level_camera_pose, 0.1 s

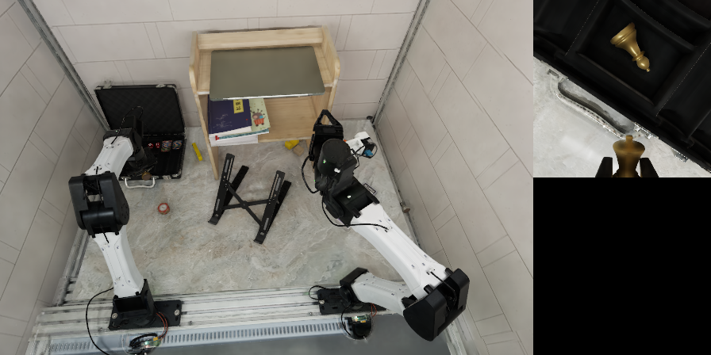R 144 543 543, 6 -3 100, 2 -100 -3, 51. L -445 864 623, -19 95 23, 82 2 58, 17. Camera 956, 0 83 56, 100 0 0
R536636386506497600502400497051 L389716406481595523582502558017

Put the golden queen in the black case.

R536636386506497600502400497052 L393715416488594531594501533000
